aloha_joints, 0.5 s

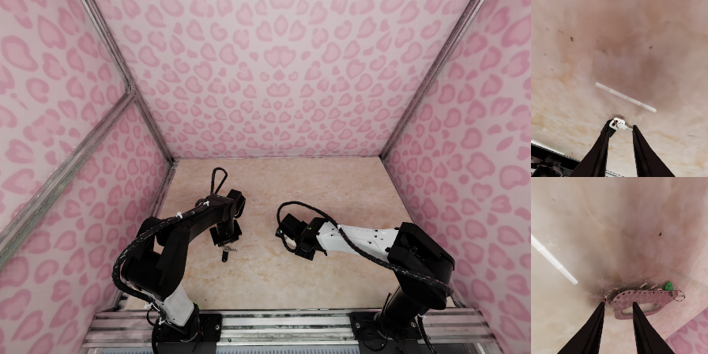R joints 50 102 61 -42 21 -19, 256 -94 29, 33 -15 -93, 86 -35 36, 35. L joints -21 101 62 -56 -4 -47, 264 214 34, -5 10 -99, 43 -90 -12, 30. Camera -49 60 800, 64 0 -77, -1 -100 -1
[-0.374, 1.755, 1.085, -0.982, -0.072, -0.816, 0.33, 0.864, 1.783, 1.060, -0.736, 0.360, -0.335, 0.39]

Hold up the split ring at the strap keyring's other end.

[-0.385, 1.850, 1.153, -1.099, -0.102, -1.149, 0.33, 0.862, 1.789, 1.039, -0.719, 0.361, -0.336, 0.40]
